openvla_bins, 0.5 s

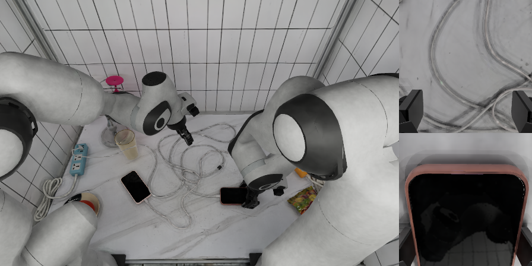R 180 256 923, -29 60 75, -1 78 -63, 72. L -61 15 901, 20 51 83, 58 63 -52, 65. Camera 892, -1 -63 -78

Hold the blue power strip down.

128 128 128 128 128 128 96 95 137 136 126 118 150 195
